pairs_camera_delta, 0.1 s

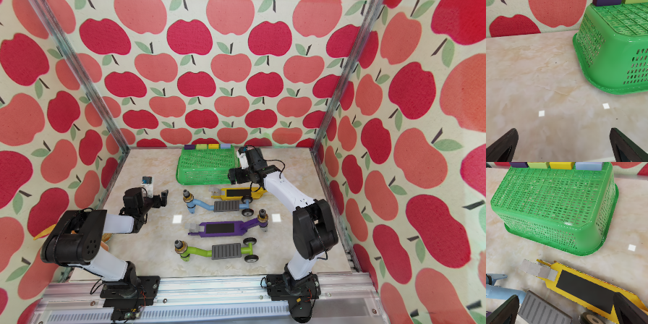R -20 56 897, -47 7 88, 87 -13 48, 88. L -409 137 949, 5 -38 92, 100 9 -2, 89. Camera 879, 2 -66 -75

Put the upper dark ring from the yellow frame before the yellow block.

R: position x=+40 y=-21 z=-32 rotation rx=+4.5 ry=+6.7 rz=+1.4 grip=-13
